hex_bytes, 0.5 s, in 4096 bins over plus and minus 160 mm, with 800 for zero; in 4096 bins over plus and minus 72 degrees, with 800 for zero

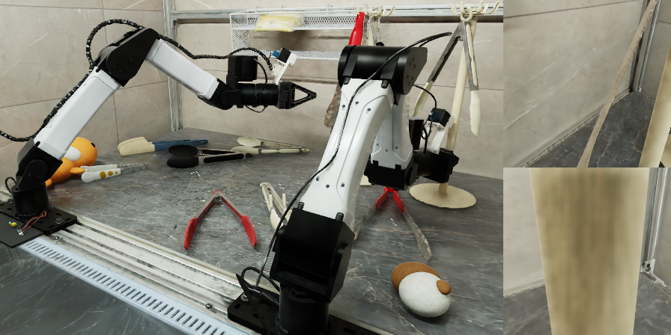R 448 282 824, 86 9 51, 51 -1 -86, 17. L 152 167 1005, 100 3 8, 8 -10 -99, 20. Camera 372, 0 34 94, 100 0 0

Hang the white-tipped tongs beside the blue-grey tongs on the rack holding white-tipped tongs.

800800800800800800FFF3864BB7508535C08B4B6B
